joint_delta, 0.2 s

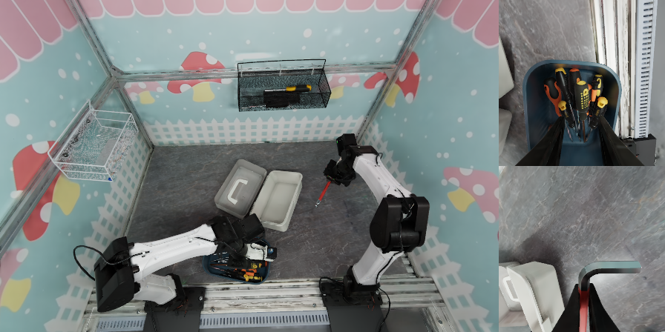R joints 0 101 87 -60 -3 34, 393 -299 143, 27 4 -96, -55 -82 -19, 11. L joints -64 79 56 -55 8 36, 102 53 105, -3 -25 -97, -99 15 -1, 48. Camera -109 42 890, 62 -1 -79, -3 -100 -1

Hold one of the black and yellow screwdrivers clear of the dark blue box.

R500500500500500500489 L494517493496486487499
